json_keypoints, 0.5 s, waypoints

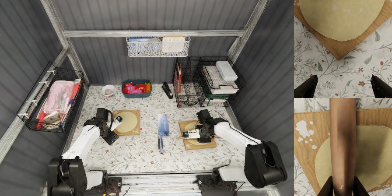R 237 -265 48, 17 -3 -99, 99 1 17, 27. L 258 293 81, 28 -1 -96, -69 -70 -19, 88. Camera -117 65 882, 63 -1 -77, -2 -100 -1
{"right": {"points": [217.1, -262.0, 166.3, 213.9, -265.3, 44.1, 260.5, -264.9, 52.0]}, "left": {"points": [224.7, 294.1, 196.6, 221.0, 255.6, 70.9, 294.8, 331.0, 91.7]}}

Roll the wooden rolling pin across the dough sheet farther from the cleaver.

{"right": {"points": [214.7, -264.3, 164.2, 219.2, -264.4, 42.9, 255.1, -264.2, 49.7]}, "left": {"points": [224.7, 294.3, 196.6, 221.0, 255.7, 70.8, 295.0, 331.4, 91.7]}}
